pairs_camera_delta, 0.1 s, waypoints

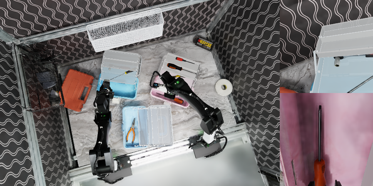R 190 -1 1164, -1 16 99, 33 -93 16, 22. L -212 -58 1106, -6 -85 52, 97 8 24, 16. Camera 1246, 0 -17 -98

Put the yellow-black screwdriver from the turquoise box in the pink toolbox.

R: position x=-8 y=-11 z=-36 rotation rx=+4.7 ry=-0.1 rz=-1.4 grip=+1 | L: position x=+8 y=-14 z=+5 rotation rx=-5.5 ry=-2.5 rz=+6.5 grip=-1
